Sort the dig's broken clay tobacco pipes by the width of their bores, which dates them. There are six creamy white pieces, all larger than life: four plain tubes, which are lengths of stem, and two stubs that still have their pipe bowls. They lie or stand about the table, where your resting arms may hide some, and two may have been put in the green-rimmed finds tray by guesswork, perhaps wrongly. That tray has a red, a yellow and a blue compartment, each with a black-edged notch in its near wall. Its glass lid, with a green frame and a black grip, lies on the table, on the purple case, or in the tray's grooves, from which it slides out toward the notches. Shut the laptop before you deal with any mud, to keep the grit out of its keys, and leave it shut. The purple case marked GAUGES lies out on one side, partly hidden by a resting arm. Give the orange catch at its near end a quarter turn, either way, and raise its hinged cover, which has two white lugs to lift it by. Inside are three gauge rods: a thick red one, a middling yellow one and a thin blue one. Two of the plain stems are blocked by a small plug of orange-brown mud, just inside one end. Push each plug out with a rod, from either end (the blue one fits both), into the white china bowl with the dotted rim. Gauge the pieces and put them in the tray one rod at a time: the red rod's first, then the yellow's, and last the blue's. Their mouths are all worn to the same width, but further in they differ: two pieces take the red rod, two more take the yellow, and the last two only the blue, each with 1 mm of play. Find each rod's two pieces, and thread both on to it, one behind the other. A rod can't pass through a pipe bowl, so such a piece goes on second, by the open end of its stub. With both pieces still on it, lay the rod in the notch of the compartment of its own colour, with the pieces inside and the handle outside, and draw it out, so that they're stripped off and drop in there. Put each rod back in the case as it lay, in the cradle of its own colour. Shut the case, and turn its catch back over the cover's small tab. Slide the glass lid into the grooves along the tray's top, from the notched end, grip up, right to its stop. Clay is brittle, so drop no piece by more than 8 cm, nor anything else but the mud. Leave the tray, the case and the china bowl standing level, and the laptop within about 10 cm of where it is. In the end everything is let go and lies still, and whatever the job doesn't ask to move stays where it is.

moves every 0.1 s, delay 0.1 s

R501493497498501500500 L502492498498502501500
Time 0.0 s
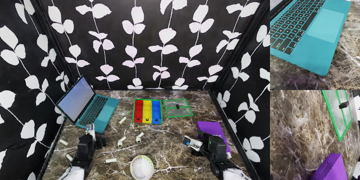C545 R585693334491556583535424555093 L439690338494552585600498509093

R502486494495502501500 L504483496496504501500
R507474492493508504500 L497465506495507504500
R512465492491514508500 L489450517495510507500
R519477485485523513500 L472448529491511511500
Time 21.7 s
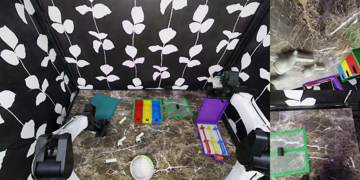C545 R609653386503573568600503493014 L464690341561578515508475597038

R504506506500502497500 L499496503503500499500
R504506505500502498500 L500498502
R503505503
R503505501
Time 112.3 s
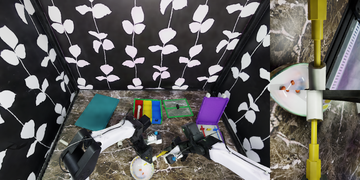C545 R537687312432573511459451577014 L516685299545576452540435435016

L501500502
L501500501
hold
L501500501500500500520
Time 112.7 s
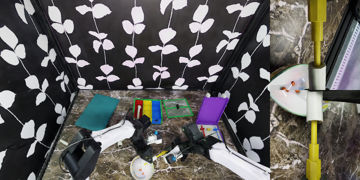C545 R537687312432573511460451577014 L516685300545576452540435435016

L501500500500500500520
L496501495498500502512
R504503504503501497490 L488502487494500505500
R505504504503501497490 L487503486493500506500
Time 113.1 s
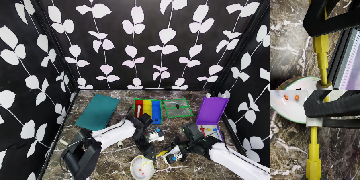C545 R536686311429570508461451578014 L520684303550576458536437431035

R505504503503501497490 L487502486493500506500
R505504503503501497490 L488502487493500506500
R504503503502501497490 L489502489494500505500
R504502504502501497490 L485492495496501503500
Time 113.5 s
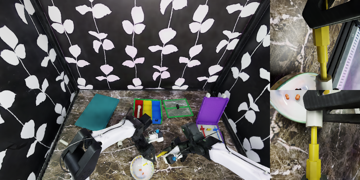C545 R536686311430571509461451578014 L518685302548576455538436433035

R503501504502501498490 L481482502498503502500
R502500503 L477473513500503501500
R501500502 L478465521504502500500
L472475537511500502500
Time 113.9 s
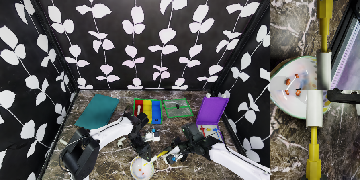C545 R537687311431572510460451577014 L512681303544576452541435435035

L464489547515497506500
L456501561520494510500
L453508571524492511500
L454512576527492512500
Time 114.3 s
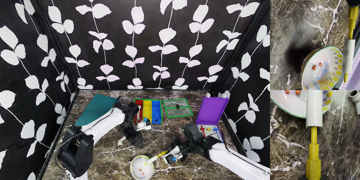C545 R537687311431572510460451577014 L501679318543583465549446432035

L455515580528492512500
L456516583529492512500
L457516587530491512500
L458514586529491511500
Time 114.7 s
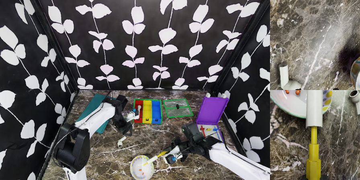C545 R537687312431572510460451577014 L486684338534593489563468429035

L460512585529491510500
L468508574525493508500
L475505563521494506500
L487500545516497503500
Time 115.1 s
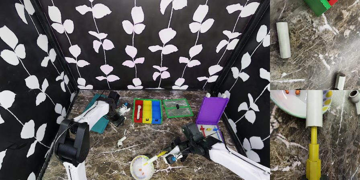C545 R537687312431572510460451577014 L473690357525596510572489432035

L495495533512499501500
L500493524510500500500
L501493520508501500500
L501494518507501500500
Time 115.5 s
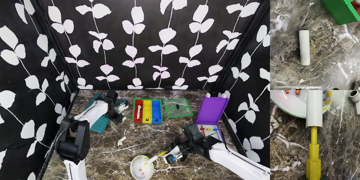C545 R537687312431572510460451577014 L471691362523596516574494433035

L501494516506501500500
L501495514505500500500
L500497510504500500500
L500499505
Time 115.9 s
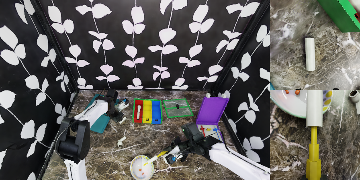C545 R537687312431572510460451577014 L472690365523595521573497432035

hold
hold
hold
hold
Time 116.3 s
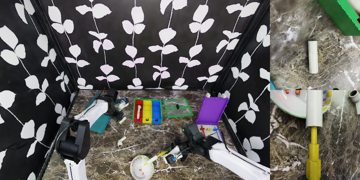C545 R537687312431572510460451577014 L472690367523595522573498432035

L502508505501499500500
L504516511502497499500
L506528514502497499500
L508536513502497499500
L506537506
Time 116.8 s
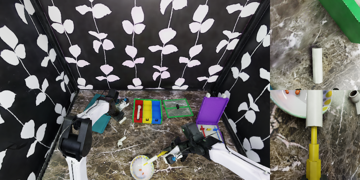C545 R537687312431572510460451577014 L472695370523594525574500433035

L504535500
L503527498500499500500
L503520497499499500500
L503513497
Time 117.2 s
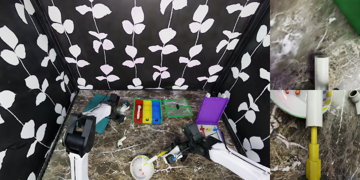C545 R537687312431572510460451577014 L472705371522594525575500434035

L503509495
L503507494
L503507493
L503507492
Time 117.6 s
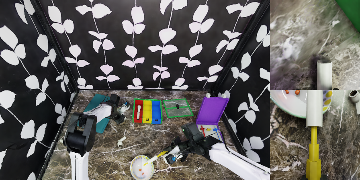C545 R537687312431572510460451577014 L472706372522594526575500434035

L502506493
L502504495
L501502498
hold
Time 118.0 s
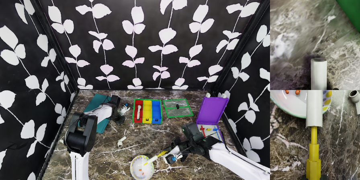C545 R537687312431572510460451577014 L473707370522595524575499434035

hold
hold
L500500500500500500465
L500500500500500500465
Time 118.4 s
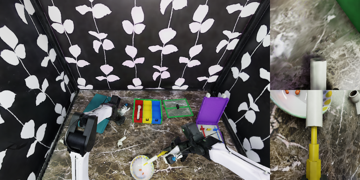C545 R537687312431572510460451577014 L473707370522595524576499435026

L500500500500500500485
L500500500500500500485
L500500500500500500485
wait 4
L500489499
L500479497499500499490
L505471481498502497490
L509462466497504496490
L516459443495507493490
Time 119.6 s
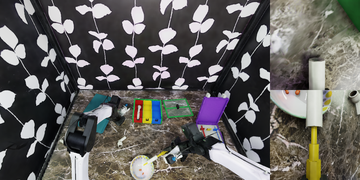C545 R537687312431572510460451577014 L473707368522595521575498434015

L521459427494509491490
L522465416493510490490
L521471412491509490490
L520473413491508490490
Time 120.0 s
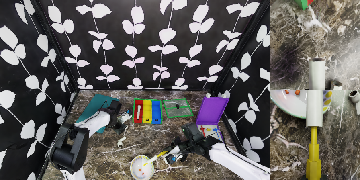C545 R537687312431572510460451577014 L478698345528595513569490428015

L520473414490508490490
L519473414490507490490
L519474413489506490490
L518476413489506491490
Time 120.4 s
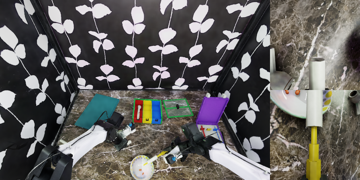C545 R537687312431572510460451577014 L484691319536593503560479423015

L517478414488505492490
L517480426490505493490
L518483437491505494490
L519488465494503496490
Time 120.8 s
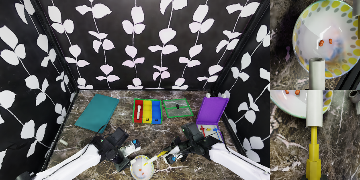C545 R537687312431572510460451577014 L490685294542590492550470419015

L519494487496502497490
L513496500497500498490
L510493504500500497490
L509487505502500495490
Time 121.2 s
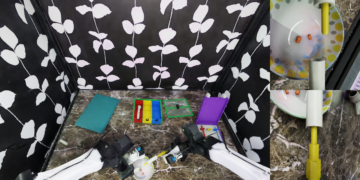C545 R537687312431572510460451577014 L493687287540591485548466419015

L508484504502500494490
L508485504502500494490
L507485503502500495490
L506487503502500495490
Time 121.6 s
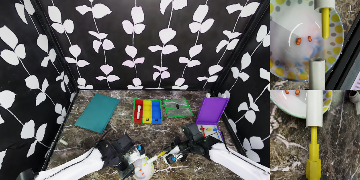C545 R537687312431572510460451577014 L494686288541590486548466419015

L504491501501500496490
L501496500
hold
hold
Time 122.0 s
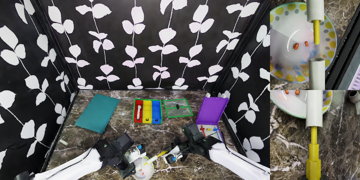C545 R537687312431572510460451577014 L495683288544589487546465419015

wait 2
L502501503
L505502505501499501490
L507502506
L509503507
L506503505
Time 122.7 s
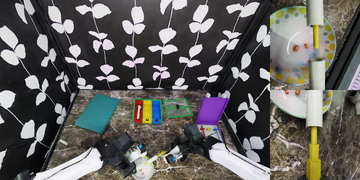C545 R537687312431572510460451577014 L497683289545588487546464419015

L504503504
L502503502
L501503502
L501503502
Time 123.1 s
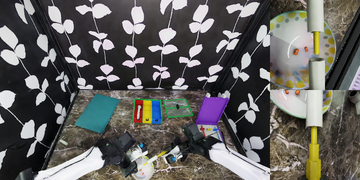C545 R537687312431572510460451577014 L498683289545588487546464419016

L500503502
L500503502
L500502502
hold
hold
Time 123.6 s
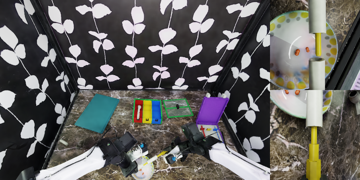C545 R537687312431572510460451577014 L498684290544589488547465419016

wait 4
L501500499
L504500501
L506500503
L508500505
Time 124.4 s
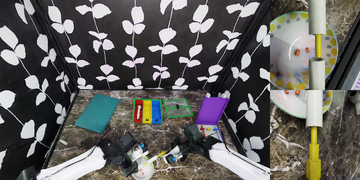C545 R537687312431572510460451577014 L498684290544589488547466419016

L508500505
L509500505
L509500506
L506500504
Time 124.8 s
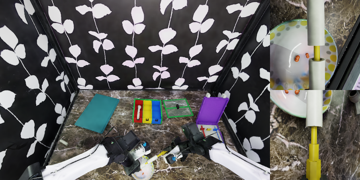C545 R537687312431572511460451577014 L501684291544589488547465419016

L503500502
hold
hold
hold
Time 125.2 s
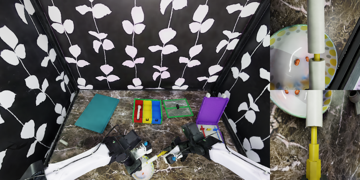C545 R537687312431572510460451577014 L502684292544589488547466419016

L503501503500500500507
L507501505
L510501506
L511501507
L511501506
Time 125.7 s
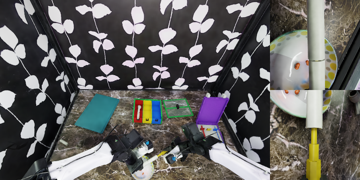C545 R537687312431572511460451577014 L504684293544589488547465419016

L511501506
L508501505
L505500503
L503500502
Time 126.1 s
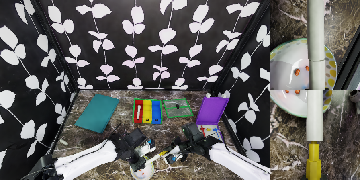C545 R537687312432572510460451577014 L507684294543589487547465419016

L503500502
L502500502
L502500502
L502500502
L502500502
L502500501
L502500501
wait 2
L501500501500501500520
L501500501500501500520
L500500499499501500513
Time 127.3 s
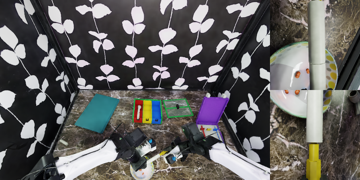C545 R537687312431572510460451577014 L508684295544589488547466419029

L496500497
R502501500 L496500496
R502501500 L496500496
R502501500 L496500496
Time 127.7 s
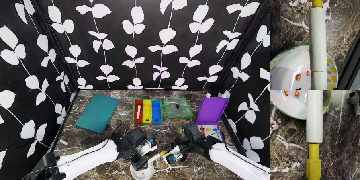C545 R536687312431571510460451577014 L509684296545589488547466418036

R502501500 L496500496
R502502500 L490490496498501502500
R502502500 L484479496498502502500
R502502500 L478468500499500501500
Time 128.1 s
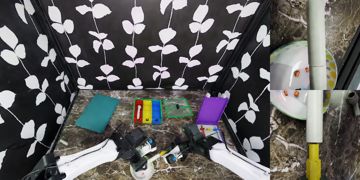C545 R536686312430571510461450577014 L507684295543589486546465418036

R502502500 L475462504500497501500
R501502500 L460473508500486504500
R501502500 L448487512499476507500
L431503515498466509500
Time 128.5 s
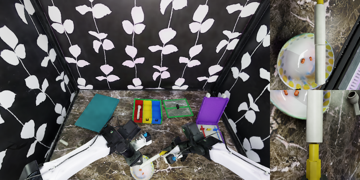C545 R537686312431571510461450577014 L500672298545589491551466421036

L422515517497459512500
L418521517497457513500
L420521518497456513500
L420520518498456512500
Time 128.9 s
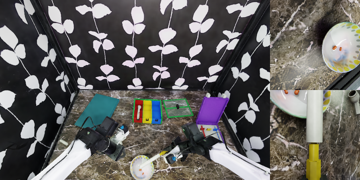C545 R537687312431572511460451577014 L478673305539592508581471449036

L420520518498456512500
L420520518498455512500
L421520518498455512500
L421519519498455511500
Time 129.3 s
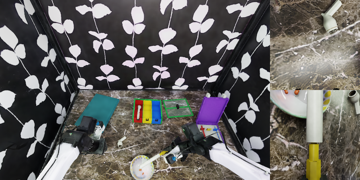C545 R537687312431572511460451577014 L453677313522595522597479493036

L420519521499454511500
L419519522499453511500
L419517522500453512500
L419515522501452512500
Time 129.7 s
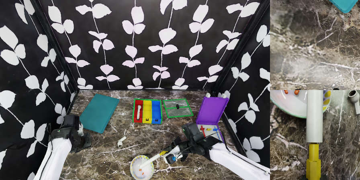C545 R537687312431572511460451577014 L430682319503597524591488539036

L417511524502452513500
L419507526503454514500
L422506525503456514500
L437506520503466511500
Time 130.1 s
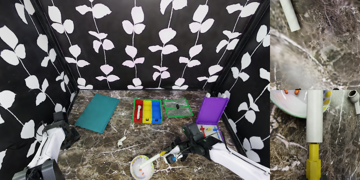C545 R537687312431572511460451577014 L408688326485597518566497575036

L449505515502474509500
L468503508501483507500
L480500503501489506500
L488500500500493505500
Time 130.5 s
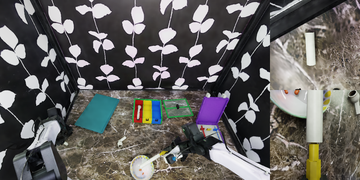C545 R537687312431572511460451577014 L395690331476596514547499588036

L490500498500495504500
L491500498499496504500
L491500498499496504500
L493501498499496503500
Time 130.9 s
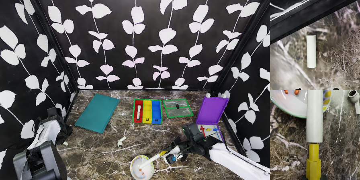C545 R537687312431572511460451577014 L394689331474595514545499589036

L494501499500497502500
L497501500
hold
hold
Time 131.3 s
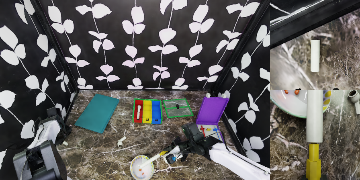C545 R537687312431572511460451577014 L392689331471595513542500591036

hold
hold
R498499510496513501490
R496499520492525503490
R493499528490535505490
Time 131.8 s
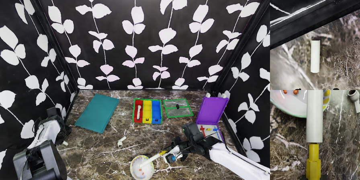C545 R537687313432572512464452580014 L392689331471595513542500591036

R492499533489540506490
R492501533489541507490
R493501534490542507490
R493500535492542508490
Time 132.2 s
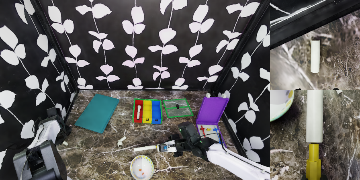C545 R534687320436572527494461592014 L392689331471595513542500591036

R493498536493542508490
R493496537493542509490
R492492539494543509490
R490486541496543510490
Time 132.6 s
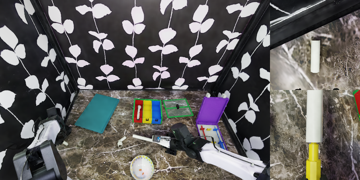C545 R532691326447575539528472592014 L392689331471595513542500591036

R489483542498543510490
R490484541498542510490
R491486539497542510490
R493488537496542509490
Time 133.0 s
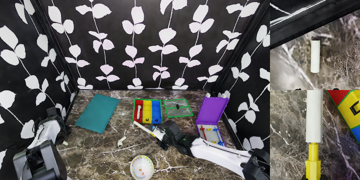C545 R527690335460576551560481577014 L392689331471595513542500591036

R494490534495542509490
R496492532494542508490
R497494530494542507490
R498495528494542506490
